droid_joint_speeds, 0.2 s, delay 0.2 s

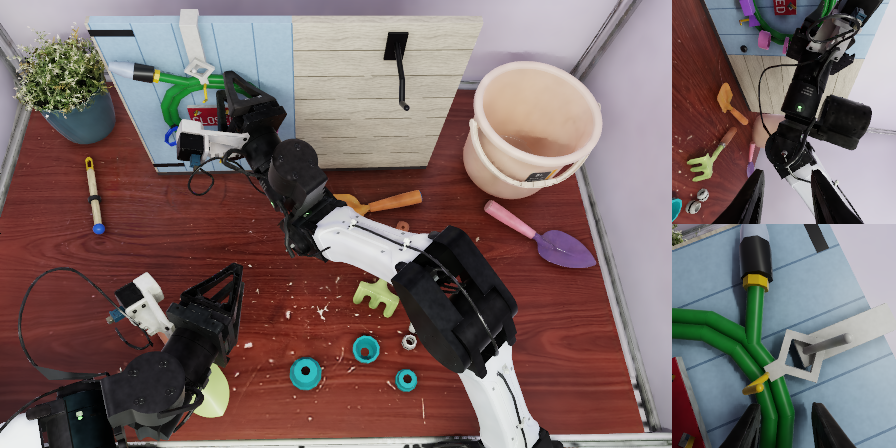R joints 43 128 89 53 12 -73, 500 107 272, 85 50 19, 2 -39 92, 36. L joints -69 48 26 9 -44 -100, 214 83 242, 90 -40 -18, 18 -4 98, 35. Camera -7 -7 861, 44 -6 -90, -2 -100 5

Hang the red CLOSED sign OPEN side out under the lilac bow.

[0.08, -0.39, -0.77, 0.40, 0.08, -0.01, 0.59, 0.08, 0.08, -0.01, 0.11, 0.03, 0.04, 0.59]
